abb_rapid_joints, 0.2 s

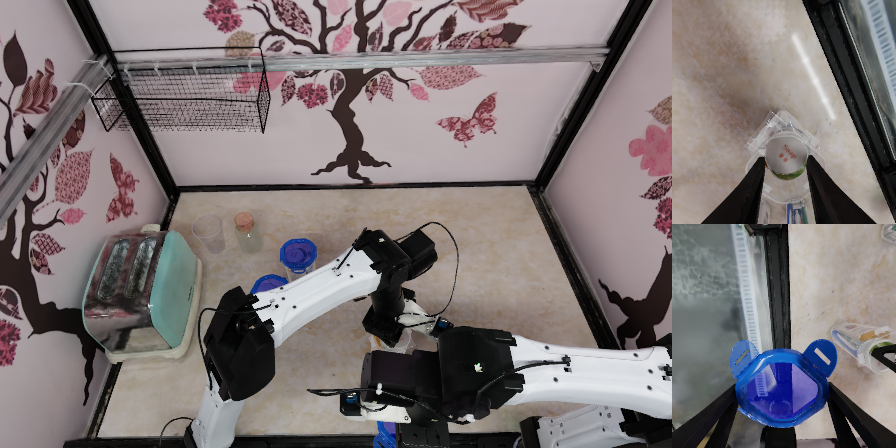R joints 85 81 84 -83 0 -3, 24 -43 218, 1 16 -99, 100 -5 0, 86. L joints -55 116 107 -77 13 64, 198 -52 151, -13 -20 -97, -86 50 1, 43. Camera -125 51 882, 64 1 -77, -1 -100 -2
T_ROB_R: MoveAbsJ [84.9,81.1,83.6,-82.9,-0.1,-2.6], vmax, fine, tool0;
T_ROB_R: g_MoveTo 85.6;
T_ROB_L: MoveAbsJ [-55.3,115.8,107.4,-76.5,13.1,63.8], vmax, fine, tool0;
T_ROB_L: g_MoveTo 43.0;

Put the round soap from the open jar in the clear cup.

T_ROB_R: g_MoveTo 78.5;
T_ROB_L: MoveAbsJ [-55.5,115.9,107.2,-76.1,13.1,63.6], vmax, fine, tool0;
T_ROB_L: g_MoveTo 42.8;
